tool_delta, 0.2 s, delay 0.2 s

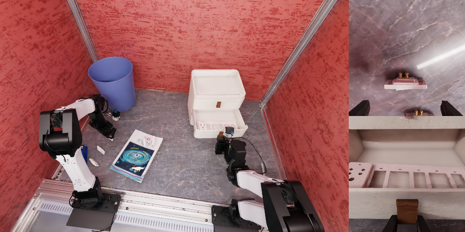R 259 708 428, -5 37 93, 100 1 5, 20. L -360 767 480, 0 100 -1, 83 -1 -56, 79. Camera 821, 2 78 62, 100 -2 0

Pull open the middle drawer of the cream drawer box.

R503500494500503499480 L500500500500500500499
